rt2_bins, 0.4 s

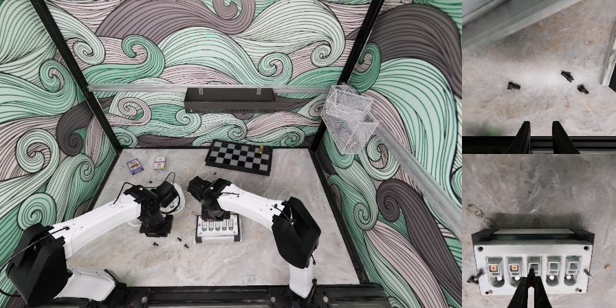R 258 -16 110, 25 2 -97, 3 -100 -1, 7. L 191 182 97, -1 0 -100, 0 -100 0, 23. Camera -123 -65 854, 69 -1 -72, 0 -100 1

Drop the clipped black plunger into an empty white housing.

0 128 127 125 128 128 128 255 128 128 128 128 128 128 191
